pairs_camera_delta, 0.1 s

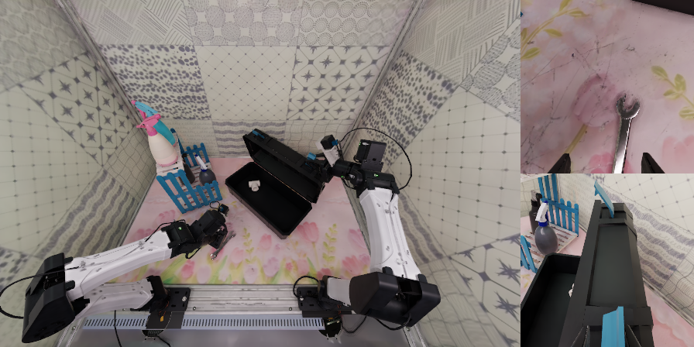R 185 -47 616, -68 -29 67, 65 -66 37, 22. L -168 240 709, 19 19 96, 88 40 -25, 49. Camera 802, 0 -64 -77

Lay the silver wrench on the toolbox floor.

R: position x=+0 y=+0 z=+0 rotation rx=+0.0 ry=+0.1 rz=+0.1 grip=-1 | L: position x=-20 y=+45 z=-24 rotation rx=+0.6 ry=+6.7 rz=+2.7 grip=-1
